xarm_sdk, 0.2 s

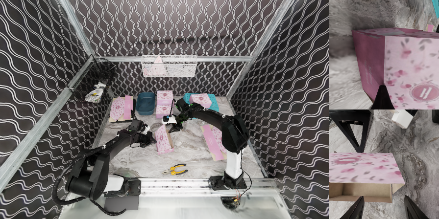R 325 23 117, -13 66 -74, 98 18 -1, 57. L 248 121 80, 10 -69 -72, 14 -71 69, 0. Camera -60 72 799, 63 -3 -78, -5 -100 0
right.set_servo_cartesian([324.6, 23.0, 116.8, -179.0, -42.2, 99.9])
right.set_gripper_position(521)
left.set_servo_cartesian([247.6, 121.3, 79.7, 136.1, 1.7, 9.9])
left.set_gripper_position(0)

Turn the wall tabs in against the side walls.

right.set_servo_cartesian([326.8, 43.6, 93.4, -179.1, -40.6, 98.8])
right.set_gripper_position(550)
left.set_servo_cartesian([249.6, 122.3, 87.6, 135.5, 0.6, 9.7])
